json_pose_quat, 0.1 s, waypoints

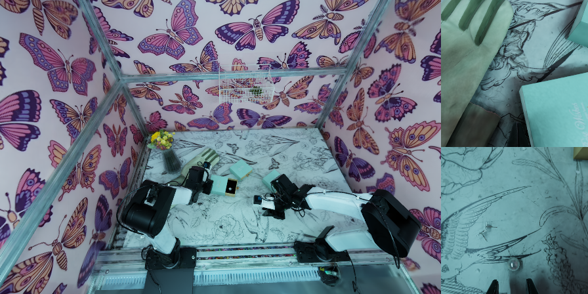R 168 -105 39, 6 49 -87, 99 -13 -1, 27. L 342 163 34, 64 -28 -71, -41 -91 0, 0. Camera -148 90 872, 65 0 -76, -3 -100 -2
{"right": {"position": [0.168, -0.105, 0.039], "rotation": [0.171, -0.729, -0.635, -0.188], "gripper": 0.027}, "left": {"position": [0.342, 0.163, 0.034], "rotation": [0.078, 0.906, -0.193, 0.369], "gripper": 0.000}}

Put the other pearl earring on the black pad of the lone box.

{"right": {"position": [0.178, -0.088, 0.029], "rotation": [0.169, -0.729, -0.637, -0.185]}, "left": {"position": [0.342, 0.163, 0.035], "rotation": [0.073, 0.907, -0.189, 0.369]}}
